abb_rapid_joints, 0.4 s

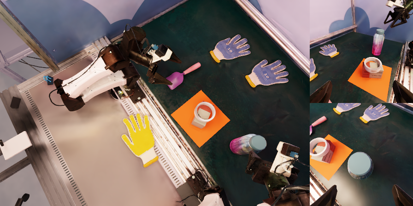R joints -15 51 59 -70 -36 -48, 207 -266 231, 53 45 -72, 65 -76 1, 89. L joints -2 9 24 -31 52 13, 141 162 229, 54 -82 -18, -84 -55 0, 98. Camera -103 -73 898, 16 24 -96, 83 -56 0
T_ROB_R: MoveAbsJ [-15.2,50.8,59.0,-70.3,-35.7,-47.9], vmax, fine, tool0;
T_ROB_R: g_MoveTo 89.4;
T_ROB_L: MoveAbsJ [-1.9,9.5,24.3,-31.1,52.2,12.7], vmax, fine, tool0;
T_ROB_L: g_MoveTo 98.2;

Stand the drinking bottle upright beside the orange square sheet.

T_ROB_R: MoveAbsJ [-16.5,51.2,61.6,-74.3,-37.5,-49.9], vmax, fine, tool0;
T_ROB_R: g_MoveTo 90.4;
T_ROB_L: g_MoveTo 98.8;
